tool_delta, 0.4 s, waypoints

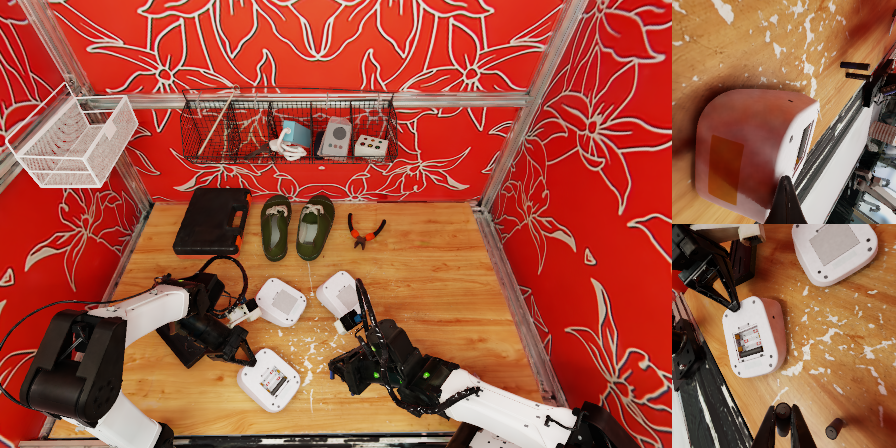R 0 770 279, -75 60 27, 61 48 63, 9. L -192 806 301, 66 70 -27, 66 -71 -25, 0. Camera 873, 0 75 67, 100 0 0

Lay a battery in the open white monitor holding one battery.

R514471535477486560491 L496490503505498499500
